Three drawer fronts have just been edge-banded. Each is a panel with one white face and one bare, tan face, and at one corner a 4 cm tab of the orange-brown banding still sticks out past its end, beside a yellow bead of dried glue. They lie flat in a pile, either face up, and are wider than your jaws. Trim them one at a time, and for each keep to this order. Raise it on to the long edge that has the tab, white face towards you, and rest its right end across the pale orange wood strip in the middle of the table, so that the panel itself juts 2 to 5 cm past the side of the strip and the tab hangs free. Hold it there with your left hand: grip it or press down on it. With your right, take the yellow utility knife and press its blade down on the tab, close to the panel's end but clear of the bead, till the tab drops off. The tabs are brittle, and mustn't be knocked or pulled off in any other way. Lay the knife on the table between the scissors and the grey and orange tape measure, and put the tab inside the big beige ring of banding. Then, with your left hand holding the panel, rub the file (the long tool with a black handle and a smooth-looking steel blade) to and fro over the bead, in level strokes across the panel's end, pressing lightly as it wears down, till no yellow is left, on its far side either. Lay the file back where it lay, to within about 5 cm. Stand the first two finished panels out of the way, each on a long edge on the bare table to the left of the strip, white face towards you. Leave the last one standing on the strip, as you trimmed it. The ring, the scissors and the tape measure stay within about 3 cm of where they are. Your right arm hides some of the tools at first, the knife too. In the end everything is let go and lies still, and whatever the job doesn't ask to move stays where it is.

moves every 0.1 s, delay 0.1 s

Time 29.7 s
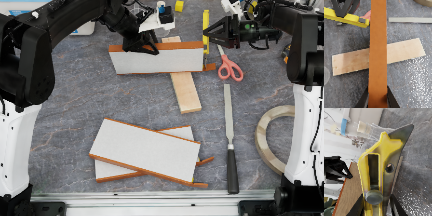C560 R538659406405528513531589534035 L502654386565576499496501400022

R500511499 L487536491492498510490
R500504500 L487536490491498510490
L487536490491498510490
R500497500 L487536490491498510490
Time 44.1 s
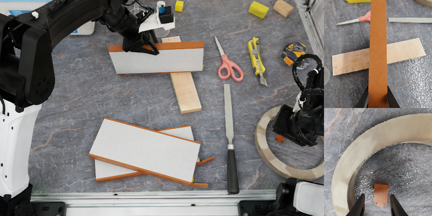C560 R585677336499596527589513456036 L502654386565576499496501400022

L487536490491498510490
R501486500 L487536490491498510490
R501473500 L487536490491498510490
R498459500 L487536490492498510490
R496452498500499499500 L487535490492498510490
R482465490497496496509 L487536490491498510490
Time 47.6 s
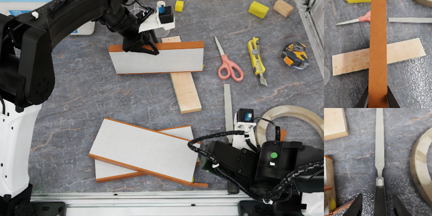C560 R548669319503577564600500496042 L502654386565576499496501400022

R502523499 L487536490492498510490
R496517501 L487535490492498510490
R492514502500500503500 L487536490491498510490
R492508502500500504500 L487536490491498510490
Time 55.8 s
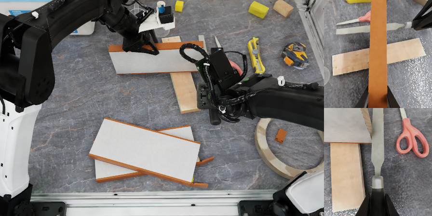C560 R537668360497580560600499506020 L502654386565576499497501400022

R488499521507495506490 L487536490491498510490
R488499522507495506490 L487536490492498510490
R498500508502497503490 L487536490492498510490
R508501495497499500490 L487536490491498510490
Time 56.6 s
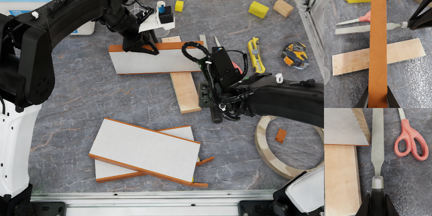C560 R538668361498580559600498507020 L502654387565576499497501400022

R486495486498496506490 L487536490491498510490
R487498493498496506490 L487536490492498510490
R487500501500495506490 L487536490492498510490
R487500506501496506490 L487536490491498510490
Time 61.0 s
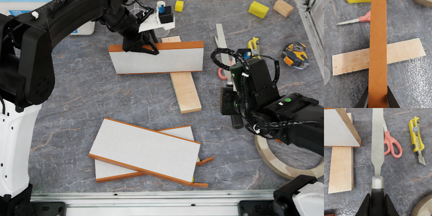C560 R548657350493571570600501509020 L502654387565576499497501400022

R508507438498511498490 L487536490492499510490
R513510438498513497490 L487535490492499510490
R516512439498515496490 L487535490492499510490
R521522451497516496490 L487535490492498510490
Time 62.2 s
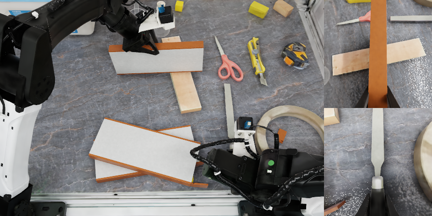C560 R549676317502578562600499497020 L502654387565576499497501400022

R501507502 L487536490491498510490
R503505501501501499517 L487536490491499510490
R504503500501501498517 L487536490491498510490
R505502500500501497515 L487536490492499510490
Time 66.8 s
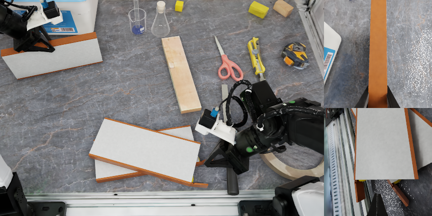C560 R531666307431570483526546585000 L427658391555583514526499403022

R493492497499498507500 L497503500
R495494498499499505500 L497503500
R497496498 L497503500
R499498499 L498503500
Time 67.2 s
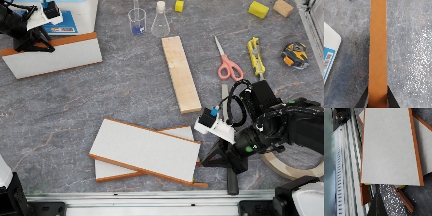C560 R530664307427565481522549584000 L427658391555583514526499403022

L498503500
L498503500
L498503500
L499501500501500501514
L500500500500500500506
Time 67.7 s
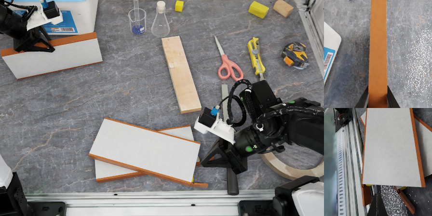C560 R529664306426564481521549584000 L427658391555583514526499403022

L500500500500500500527
L499498499499500500519
L499498498499500500511
L499497498
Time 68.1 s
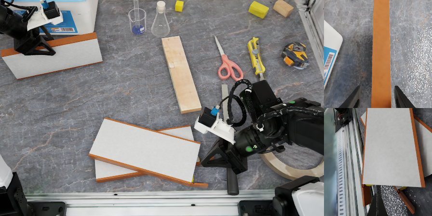C560 R529664306426564481521549584000 L427658391554583515526500403049

L499497498
L500497498
L505487500501500497500
L511476502504500495500
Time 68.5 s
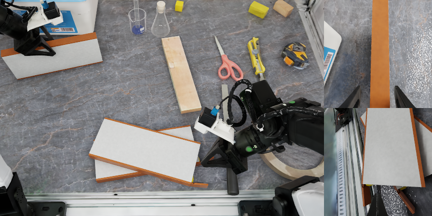C560 R529664306426564481521549584000 L427658391554583514526499403049

L517464504507500491500
L523452504510501488500
L529441504512501486500
L532431503514502485500
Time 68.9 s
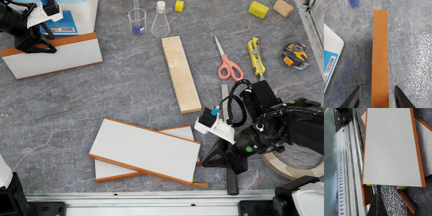C560 R529664306426564481521550584000 L429655392558580516526500403049

L533434492510504486500
L533442481505506488500
L535459458495511492500
L536472441488515495500
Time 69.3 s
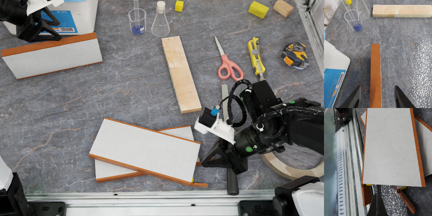C560 R529664306426565481521549584000 L437642390566573518523503403049

L536484427483519498500
L533492419481520500500
L527505416479521501460
L521516417478522503460
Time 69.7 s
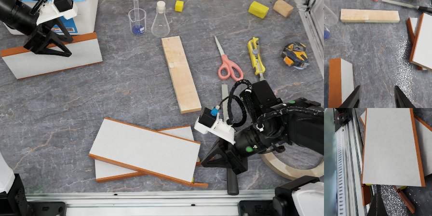C560 R529664306426565481521549584000 L447640375568573497508488401049

L516525423478522504470
L513530426479522504490
L511529436482519504500
L509528445485516503500
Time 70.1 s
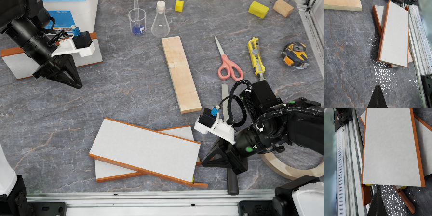C560 R529664306426565481521549584000 L455652350560569460485461409000

L510527459490512502500
L511530469494508501500
L511527480497505500500
L509523487
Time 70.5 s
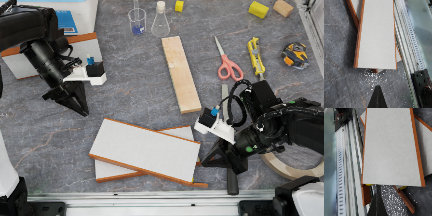C560 R529664306426565481521549584000 L459660337553565446475451417000

L506514494
L503506495
L502502495
L502500493
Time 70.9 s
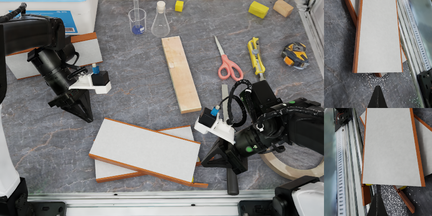C560 R529664306426565481521549584000 L460665336552566446473452416000

L501500493497499500500
L501499492497499500500
L502499493
L502498496
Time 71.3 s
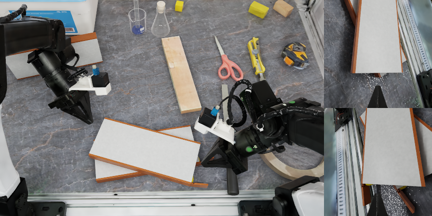C560 R529664306426565481521549584000 L460666335552566445474451417000

L502497499
L502497500
L501497501
L501497501
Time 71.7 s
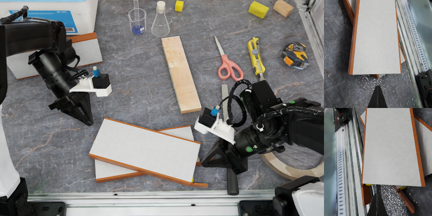C560 R529664306426565481521549584000 L460666334552565444474450418000

L501497500
L500497500
L500498500
L500498500
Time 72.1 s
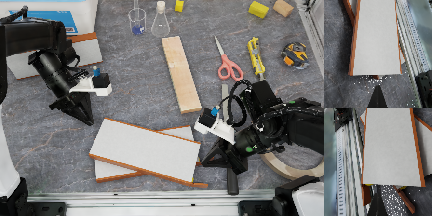C560 R529664306426565481521549584000 L461666334552565444474450417000

hold
hold
hold
hold
hold
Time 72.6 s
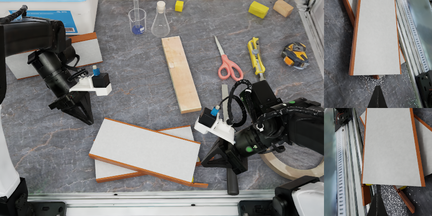C560 R529664306426565481521549584000 L461665334552565445474451417000

hold
R499507501 L501508499
R498515501 L502516499
R498520501 L503521499
R497521502 L505524501
R494513505 L507520502
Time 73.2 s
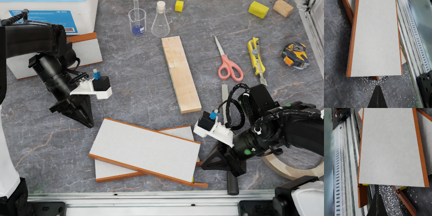C560 R529668306427565480521550584000 L461668333552565445474450417000

R492506507 L508516502
R490502507 L510513500
R489502507 L511511498
R487497511503502502500 L513508497496499498500
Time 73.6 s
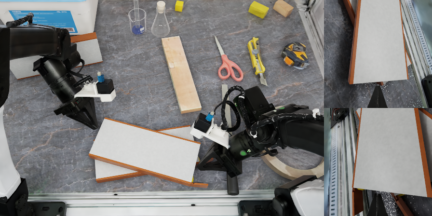C560 R527670306426565480520549585000 L463670333552566446474452416000

R486492517506502505500 L515504497495498496500
R484486521509501508500 L516500497495497494500
R480480526513500512500 L521498495494497492500
R481481526513499512500 L520499496494498492500
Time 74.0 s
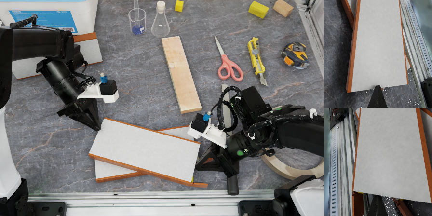C560 R526670306427565479521550584000 L465669332553565445474451417000

R481481525513499512500 L519500496495498493500
R481481525513499511500 L517501497496499494500
R482481523511499511500 L514503497496499495500
R486484516507499509500 L506506500497499497500
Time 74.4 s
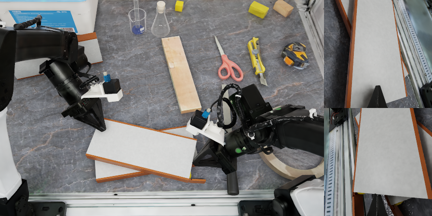C560 R525669309425564483519545587000 L469668331557561444472450418000

R489487511504500507500 L502507501497499499500
R492490507502500505500 L501507501
R497497501 L500505501
L500503501
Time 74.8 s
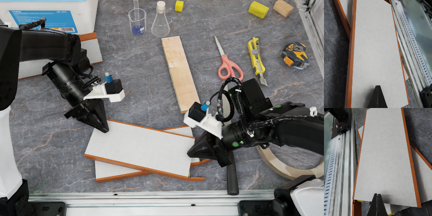C560 R522665313420559487515541590000 L470669331558558443472448419000

R501502498 L499503502
R501502498 L499503502
R501502499 L499502501
R502502499 L499502501
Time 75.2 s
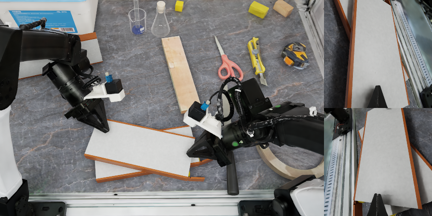C560 R521665313420558486515542590000 L470669331559557443472448419000

R502502499 L498502501
R502501499 L498502501
L499502501
L499502501
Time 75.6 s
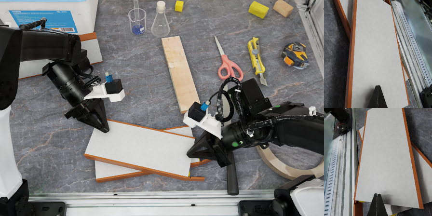C560 R521665312420558486515543589000 L470669331559557443472448419000

L499502501
L498502501
L499502501
L499502501
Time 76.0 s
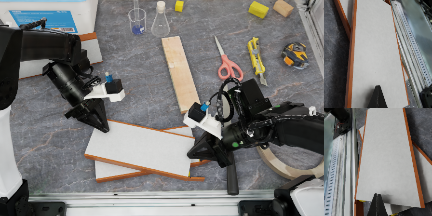C560 R522666312420559485515543589000 L471669331559557443472448420000

L499502501
L499502501
L499502501
L499502501
R505495501499499498500 L497494501
R510490500498498496500 L495486500
R516493501494497493500 L484485500502499502500
R521502498490495489500 L473484499503498504500
R517520494489495490500 L465485497503497505500
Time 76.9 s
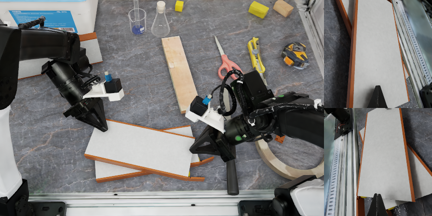C560 R523662315422561484516543589000 L468669332558559444474448419000

R510532489491496492500 L462486493503498505500
R503529489495497495500 L474493489501499503500
R499522493498498497500 L486499487
R498513497 L498505488
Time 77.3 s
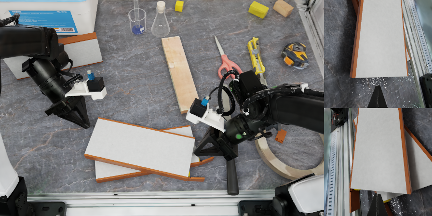C560 R526668315427564478516549586000 L457670334555566449480450415000

R499510496 L504508490
R501509495 L508504491498500497500
R501508494497500498500 L511500490497499497500
R501508493497500498500 L511494489496499497500
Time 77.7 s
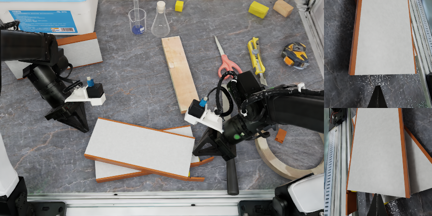C560 R525669315427565478516547587000 L456674333553568450480453414000

R501508493497500498500 L509491489495498497500
R501507494497500499500 L507490490495498497500
R501504497 L506489489495498497500
R501502498 L506489489494498497500
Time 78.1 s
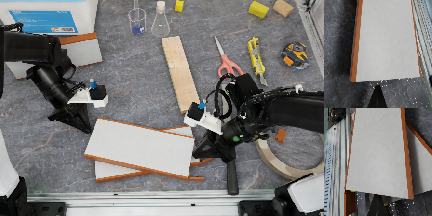C560 R525671314428565477516548586000 L457676333553569450479454414000

L506488489494498497500
L506488490495498497500
L505489491495498497500
L504490494497498497500
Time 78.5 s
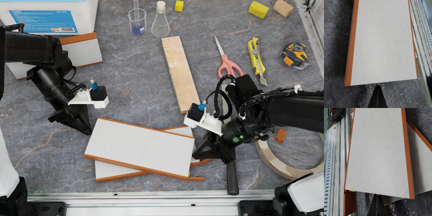C560 R525671314428565477516548586000 L458675332553567448479451415000

L503492498
L502494501
L500497502
L500499502
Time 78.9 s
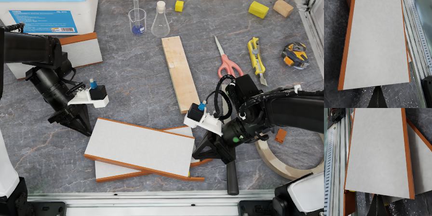C560 R525671314428565477516548586000 L459673330555564447479449416000

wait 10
R496499501 L503501501
R492500501 L507501501
R488495505503500503500 L512498500500499498500
R485491510506499507500 L515495500499498495500
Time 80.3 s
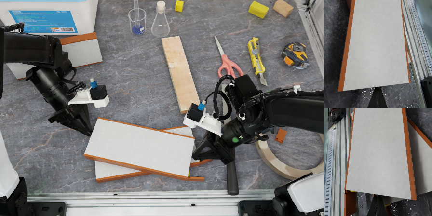C560 R525671313428565476517550585000 L459673330555565447479449416000

R482486515509498510500 L519492499498497492500
R478481519512497513500 L524489498498497489500
R479481519512497513500 L524489498498497490500
R479481519512496513500 L523490498498497490500
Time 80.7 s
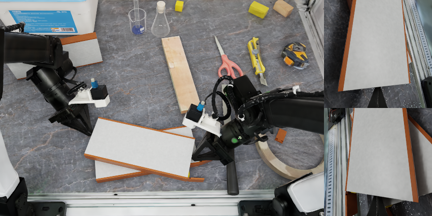C560 R525671313428565475518551584000 L459673330555565448480449416000

R479481519512496513500 L523490498497497490500
R479481519512496513500 L523490498497497490500
R479481519512497513500 L523490498497497490500
R479481519512497513500 L523490498497497490500
R479481519512497513500 L523490498497497490500
R479481519512496513500 L523490498497497489500
R477464520513496516500 L525472498496496488500
R476446520514495518500 L526455497495495487500
R475430521513495518500 L527439497495495487500
R475419522513495518500 L526428495493495487500
R475415525517495518500 L526426493494495486500
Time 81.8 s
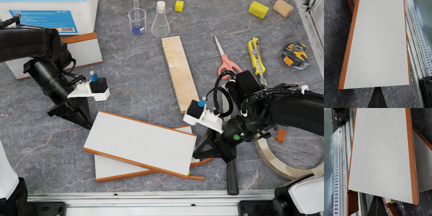C560 R525664312429565475518552584000 L460665333555567451479454414000

R475414528522495519500 L527427492495495484500
R476419541532493518500 L530435500505495481500
R477425553540491517500 L534442510514495479500
R478437566550490516500 L539454521524496476500
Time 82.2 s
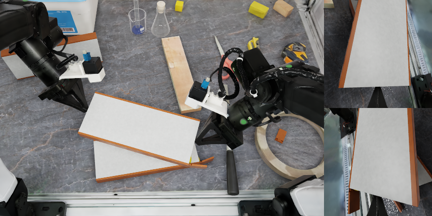C560 R525649316429568480518545587000 L460650337557572459480464409000

R478446572557488515500 L543464531532497474500
R477451574563486514500 L546470538539499472500
R477449577568486514500 L548474539543501471500
R478446578572485513500 L550472538547504471500
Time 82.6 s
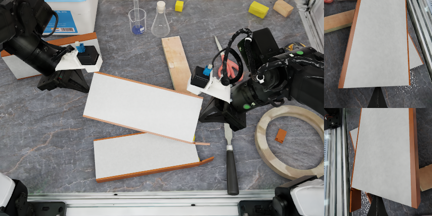C560 R527646328433574498514514598000 L461643346561578489482501402000

R478445576575484513500 L552468539551506471500
R477446572575482513500 L553464538553508473500
R476445569575481512500 L554460538555509475500
R475441567574479512500 L554457539556510477500
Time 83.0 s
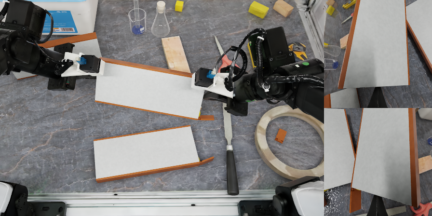C560 R531649343436572529507469595000 L464644356567570526488544411000

R473437565573478512500 L554453538557511479500
R472436564570476512500 L555450537556511481500
R472438561568475511500 L556448535555511482500
R469444552560474510500 L555457529547512483500
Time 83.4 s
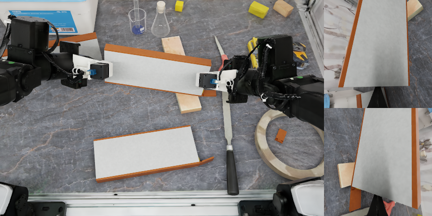C560 R535652359437558552502434575000 L468643367567552554494576435000

R465448540553471509500 L552467522540512484500
R459452519543470509500 L545478508531513484500
R454455500536470509500 L539484495525514485500
R451458488531471509500 L536487484520515486500
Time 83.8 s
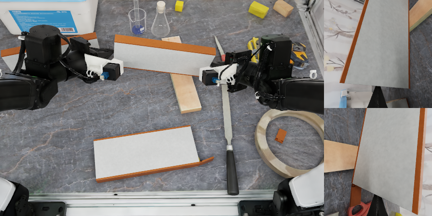C560 R539657374439546564497418557000 L472646377566534566498590456000

R450466482526472508500 L536491479518517486500
R450470480522473508500 L536490478516518487500
R450471479520474508500 L536487478516518487500
R453474481517477505500 L531488479514516487500
